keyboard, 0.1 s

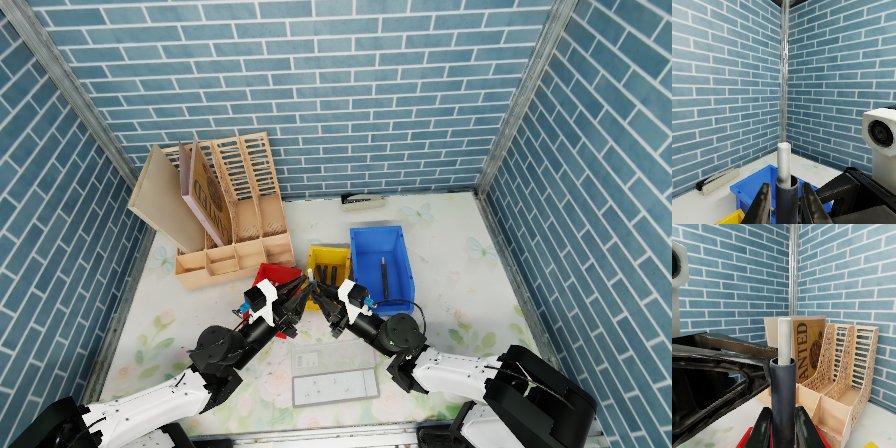R -51 624 317, -82 -24 52, 54 0 84, 14. L -72 590 312, 71 -27 65, 67 -2 -74, 18. Camera 888, -2 79 62, 100 2 0

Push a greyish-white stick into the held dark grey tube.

R> x14
